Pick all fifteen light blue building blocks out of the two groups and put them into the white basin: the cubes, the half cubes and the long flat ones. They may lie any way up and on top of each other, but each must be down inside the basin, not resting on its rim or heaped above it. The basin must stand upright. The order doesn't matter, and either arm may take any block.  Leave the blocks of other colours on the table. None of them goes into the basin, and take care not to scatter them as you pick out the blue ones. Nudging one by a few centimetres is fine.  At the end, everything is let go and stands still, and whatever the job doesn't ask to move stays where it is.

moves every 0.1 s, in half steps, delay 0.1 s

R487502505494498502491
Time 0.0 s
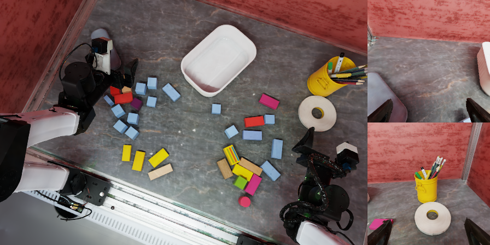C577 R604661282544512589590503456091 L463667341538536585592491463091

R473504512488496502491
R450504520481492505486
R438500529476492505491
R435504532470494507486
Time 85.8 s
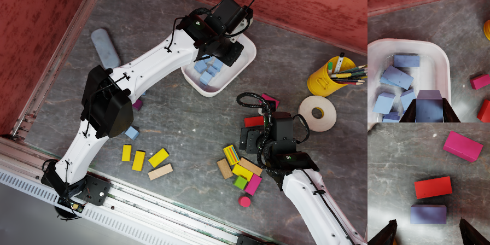C577 R561689286504590543600498494078 L548668344548583527570482431030

hold
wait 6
R498524501 L510526509508498493490
R498546501498502501500 L521552518516496486490
R498558501 L525574521516494486490
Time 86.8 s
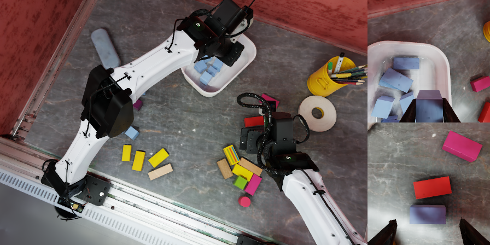C577 R561691285504590543600498494078 L549675344549582528570482431030

R498560501 L530554529517494483490
R498540505 L536522534518496480490
R497522510 L526526525514496486490
R496510512 L512524510509496495490
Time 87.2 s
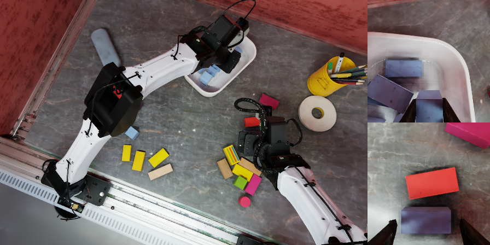C577 R562698284504591541600499493078 L552683347554577533569481430030

R496508508 L504516505
R496510501 L503506501
R497512499
R497512499 L499504498
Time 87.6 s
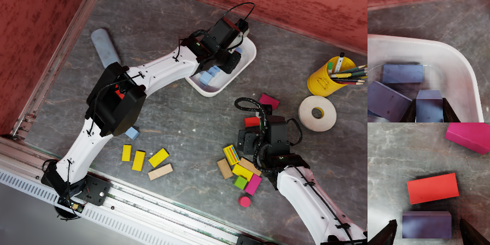C577 R561698286504590543600499493078 L552684348555576535569481430030

R499512498 L499504496
R499506498498500501472 L499504496499498503514
R500502500500500500472 L497502499500500500513
R498500501500500500484 L498500501500500500510
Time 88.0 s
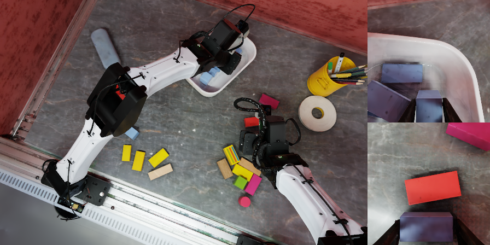C577 R561699285504591542600499493059 L553685348555576535570482431042

R498500501500500500491
R500500500500500500491 L498496501
R500500500500500500491 L498496501
R501474502 L507456508
R499448504 L516414515
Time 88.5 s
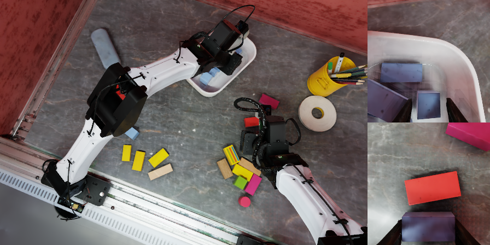C577 R562699285504591542600499493059 L552685348554576535570482431042

R498424507 L500402511501506502500
R496400512 L473420497501512504500
R493396526506496500490 L435470473497520514500
R488406532506494500490 L417474466497526516500
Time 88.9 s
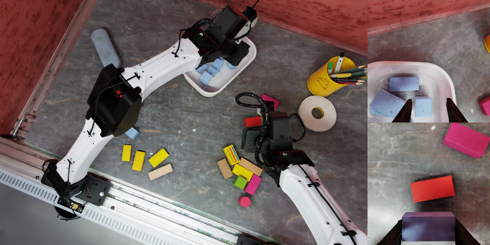C577 R561689288504591542600499492059 L553675348554577534568484428042

R483428540504492501490 L414448474503530509500
R477440547504490501490 L420426478508534504500
R470454558504488501490 L425424474509536501500
R465470562504486501490 L427432469509538501500
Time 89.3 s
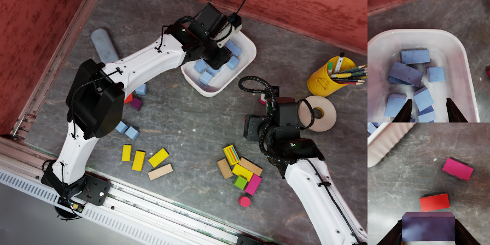C577 R559679297503588547600500494059 L539673345553581528560488421042

R463478562503484501490 L425448464508540504500
R464478564504484501490 L422458462506540504500
R462474569506484500490 L422462462506540504500
R460474572509484501490 L422464461504540505500
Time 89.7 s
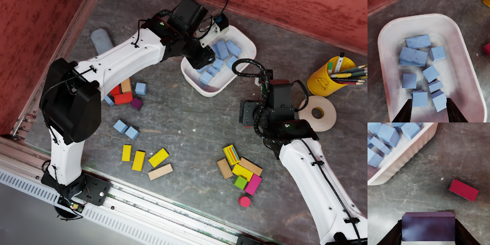C577 R556678307502587548600499498059 L526670341553582521548492412042

R458476571507482502490 L422468461506540504500
R460478570507482502490 L421472459506542504500
R458478571508482504490 L420478455504542505500
R457478569508482504490 L420480455503542503500
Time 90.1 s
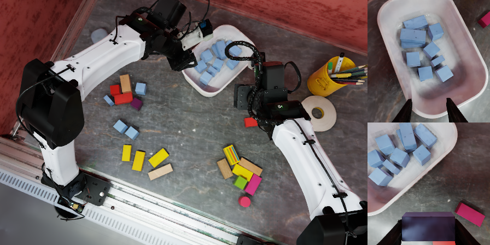C577 R552676318500586552600498502059 L515670337552584515535495407042

R455478570508482504490 L420486455503542503500
R455480570508482504490 L421488454503542503500
R455482570507482502490 L421490454503540503500
R455484568507482502490 L423492454503540503500
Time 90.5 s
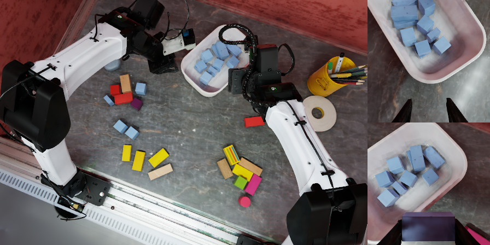C577 R547675331496583556600499508059 L500672332549587507518498402042

R456490565507482502490 L422498450503540501500
R455496563505482502490 L422504450503540501500
R464496541503484503490 L446498456499532498500
R465498538503484503490 L451502458501530497500
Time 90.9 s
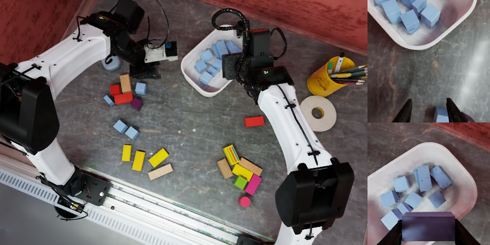C577 R542675343493581559599499513059 L487676327545589501504500400042

R467498533503484501490 L456502461501528496500
R466496540505486502490 L453506460501526496500
R470496528503486503490 L467496469501520496500
R471498519503488501490 L480494473500516494500
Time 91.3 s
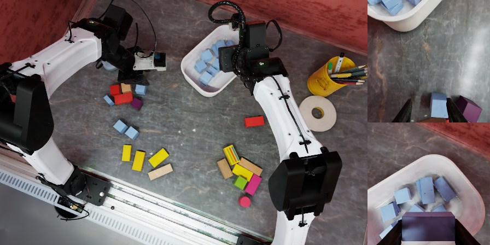C577 R540676348491580560599499516059 L479681323543590497494500400042

R473496519503488501490 L487494477500514494500
R472494521503488503490 L485498478500510494500
R473494520503488503490 L487498481500508494500
R476494515503490501490 L490496484500506494500
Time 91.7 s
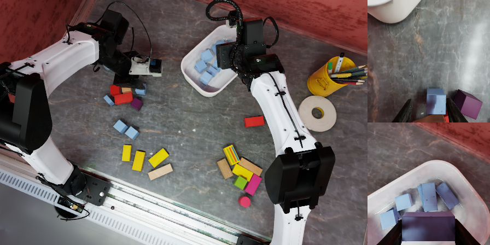C577 R539677351490579561598499518059 L477684321542590496489500401042

R477494513501490502490 L493492486500506494500
R477494513501490502490 L491494486500506494500
R475494513503490501490 L490496484500506494500
R476496509501490502490 L491494486498504494500
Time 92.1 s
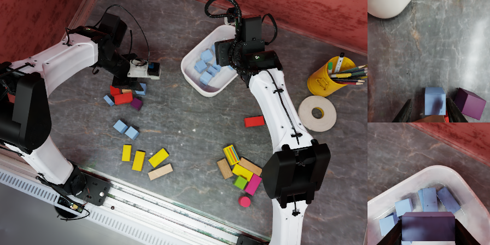C577 R538677354490578561598498519059 L475686321542590496487502401042

R478496504501490502490 L495490487498504494500
R480494503501490502490 L498484490498504494500
R481492501501492502490 L498484488497502492500
R481492501501492502490 L498484488495502493500
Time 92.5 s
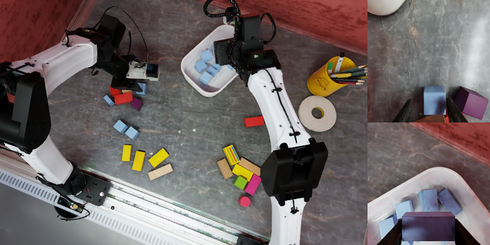C577 R538677354489579561598498520059 L475687321543590496485503401042

R482492502501492502490 L499486485495502493500
R484492502501492502490 L502484487496502495500
R489496500 L503486486496502495500
R495502498 L503488490
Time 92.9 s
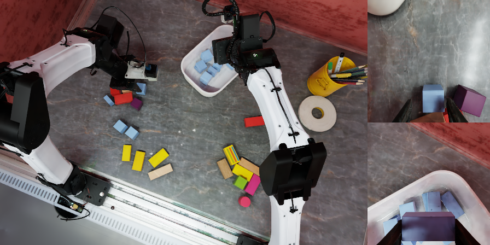C577 R535676354486578561597499523059 L474685320544590495485502401042

L502494493
hold
hold
hold
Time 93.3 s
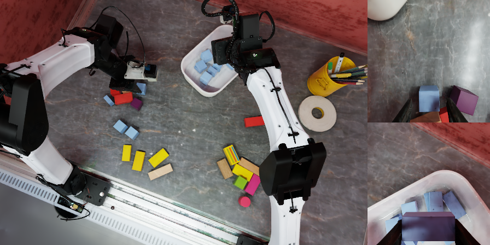C577 R535676354486578560597499524059 L474684319545589494485501401042

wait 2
R495526510 L499514504
R490552521503502501490 L499526504500496500500
R490564521 L499534504
R493562515 L499536504
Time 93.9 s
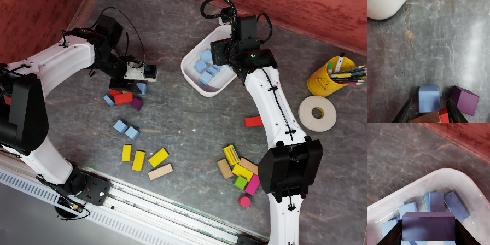C577 R534683355486579559597499524059 L474686319545589494485501401042

R498536511 L501532508
R500518511504502501490 L501528508
R502506510504504501490 L499526504
R501504508 L500526500
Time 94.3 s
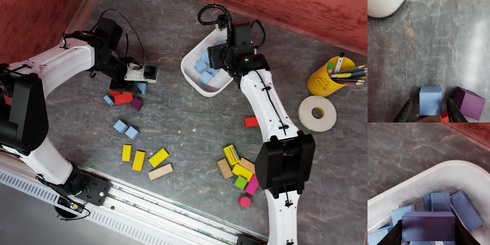C577 R534689356486579559597499524059 L474687320546589496485504401042

R500498506 L499526498
R501494508504504501490 L500524500
R501494508507504502490 L500524500
R501494508507504502490 L500520500
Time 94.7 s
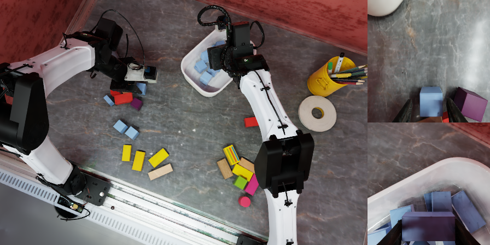C577 R533689356486579559597499524059 L474689320546589495485502401042

R502496506504502501514 L500512500498498501478
R503498501502502499514 L500504500501500502478
R502496499500502500511 L500500500501500502488
L500502500501500502491
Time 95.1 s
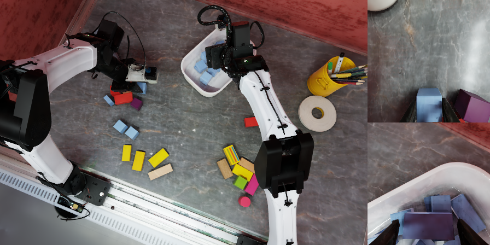C577 R533689357485578561597500524072 L474690320546589495486501401029

R501498497 L500502500501500502491
R503500497 L500500500501500502491
R501470504 L500488500
R500440511 L500476500
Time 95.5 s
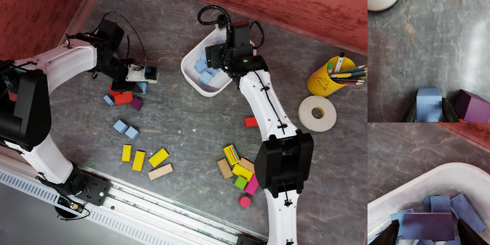C577 R533689357486578561597500523072 L474690320546589495487501401029

R498416518 L499466503
R509424495500502500500 L507446506501498502490
R525460459489506498500 L515428512503496501490
R543496425480510497500 L526424514504490499490
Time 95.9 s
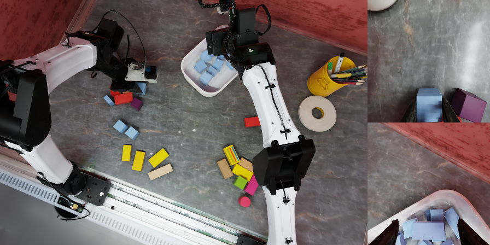C577 R533676359485576563597500523072 L475687320545589493488498401029

R552468426489514498500 L537426508502486499490
R552432432503516501500 L543434506501482497490
R555404448514518503500 L546438509499480498490
R560406455516518503500 L545440513501478497490
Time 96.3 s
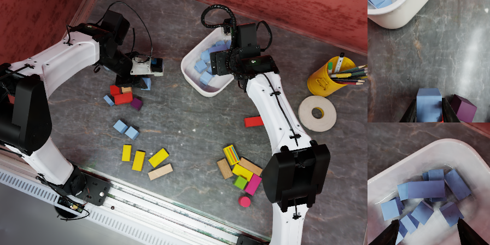C577 R538680343490584553598500517072 L481681321546589494494496400029

R562424454513518502500 L547438517502476499490
R561442450509518501500 L547440517502476499490
R560454442507518502500 L549440516502476499490
R560454442507518502500 L549444516501474497490
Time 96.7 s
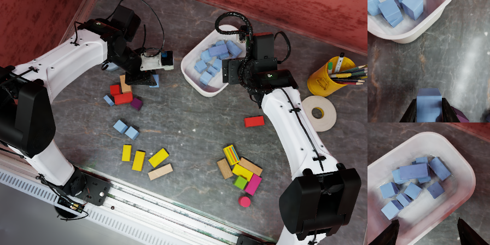C577 R547675333495584554600500509072 L489676322546589497504494400029

R560450442507520502500 L549448516501474497490
R560446444509520501500 L550452516501474497490
R560448444509518501500 L552452519501472497490
R561454439506518500500 L554458521501472497490
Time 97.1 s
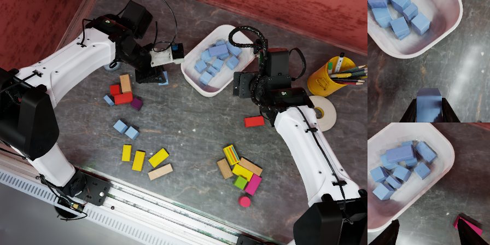C577 R555672322499584554600500501072 L496671323546589500516491402029

R561458439504518501500 L555464522501472497490
R560460437504518501500 L556472524501472497490
R559464434504518501500 L556476526499472498490
R558466432502518499500 L559478527501472497490
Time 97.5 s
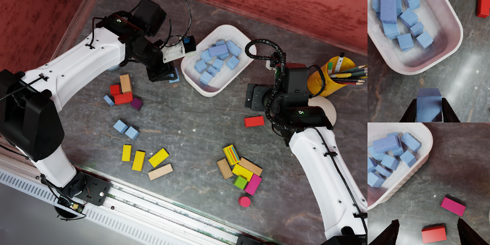C577 R563669311504585553600501493072 L504668324546589503527489404029

R558468432502518499500 L559478527501470497490
R557470430500518500500 L560478525501470497490
R557474424497518499500 L561480527501470497490
R556478420496518499500 L562480529503470497490
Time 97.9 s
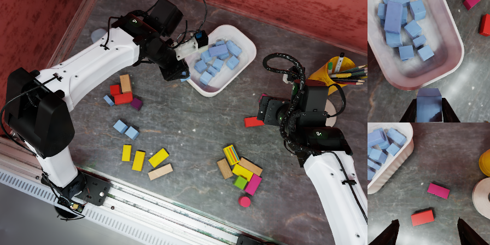C577 R571666301508584553599501484072 L513667326545589506539486409029

R556480420496516499500 L560482529503470497490
R555482418496516499500 L559486527503470497490
R554484416494516500500 L561488527503470497490
R552490415494516500500 L561490527505470496490
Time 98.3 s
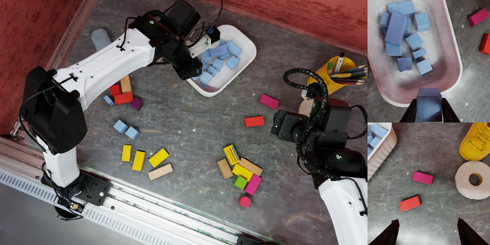C577 R580664289513585551597500475072 L522667328543590509551484415029

R549496414494514500500 L561492527504470494490
R545504413492512501500 L557490528504472494490
R538508422494508500500 L553488528504474494490
R531508433494506500500 L546486528507478495490
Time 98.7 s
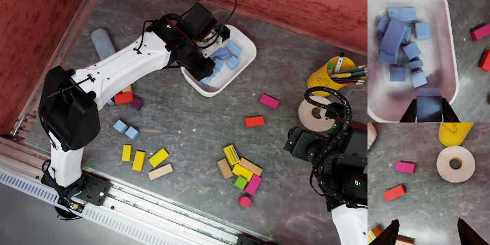C577 R589665277519586548594499465072 L529669330542590512560482422029

R518506455 L532484522507484495490
R512502464496500501500 L527486520508486497490
R509502467 L527486520508488497490
R510502464499500503500 L528486519508490497490
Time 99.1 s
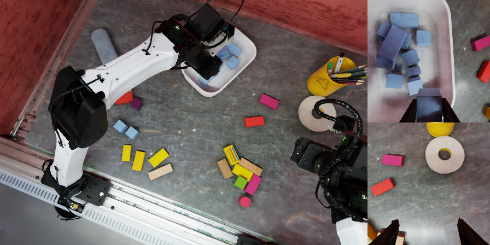C577 R592666271520587546593498462072 L533669331542590514566481427029

R509500467 L525486516508492497490
R505498473499500503500 L520488514508492497490
R504498475 L517488513508492497490
R504500475 L520486514508494497490
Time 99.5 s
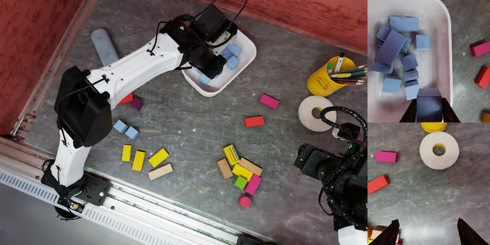C577 R594667268521587545592498460072 L535670331542590515568480429029

R506500475496498501500 L523486515508494497490
R503500478 L523486515508494497490
R500498483 L516486513508496499490
R497498486 L512486510508498499490
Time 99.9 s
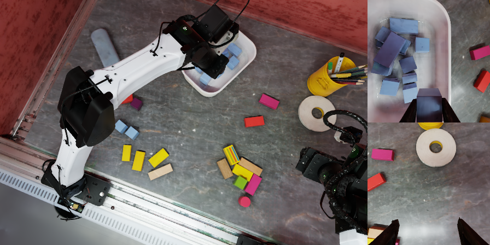C577 R595667266522587544592498460072 L537670332542590516569480431029

R497496486 L510486511508498499490
R496496489 L510486511508498499490
R496496489 L510486511508498499490
R497498491 L510488509508500497490
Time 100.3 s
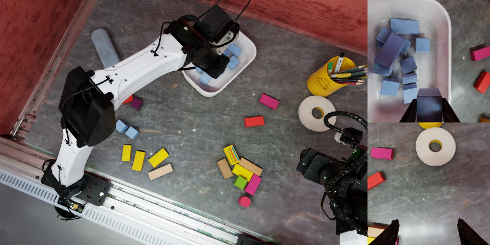C577 R595667265521587544592498460072 L537669332541589517570481431029

R496500495 L505492507
R497502497 L502496506
L502496506
L501496504
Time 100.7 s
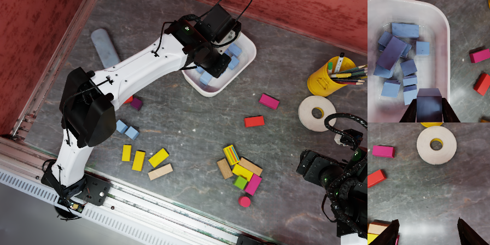C577 R595667264520588544592498461072 L538669333541589519570482431029

L501498504
hold
hold
hold
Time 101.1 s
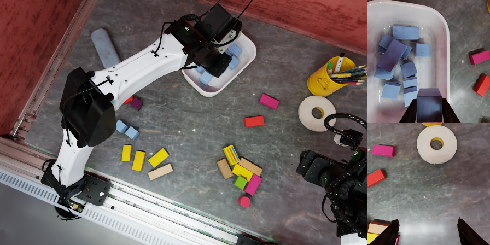C577 R595667264520588544592498461072 L538668333542589519570482431029

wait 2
L510526503
L521552510
L529578515
L531596516
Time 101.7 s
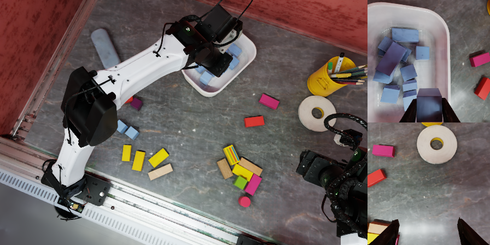C577 R595667264520588544592498461072 L540673335543588520570482431029

L525586510
L521566505
L516532503
L511516502
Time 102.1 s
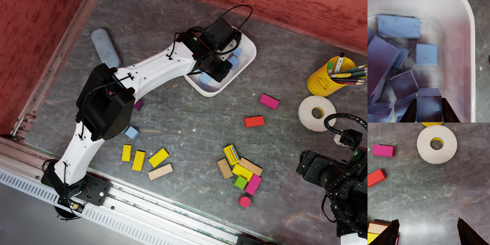C577 R595667264520588544592498461072 L542685336542589519570482430029

L508510499
L505512496
L502514495
L500514494
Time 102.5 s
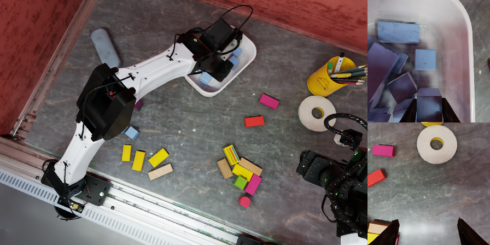C577 R595667264520588544592498461072 L543684337543588520569482430029

L500516494497498503514
L498514494497498503514
L499510496497498503510
L497504499
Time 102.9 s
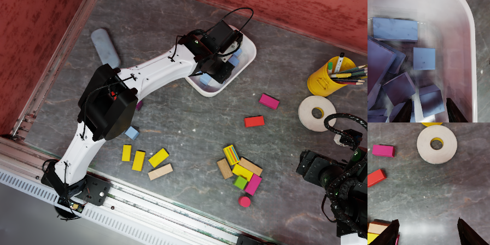C577 R595667264520588544592498461072 L543686336542589519569482430042

hold
hold
L507454506
L517412513
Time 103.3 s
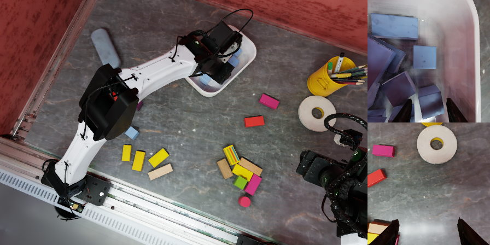C577 R595667264520588544592498461072 L543686336541589519570482431042

L516388513
L505390502
L466432472498514505500
L440468454497526510500
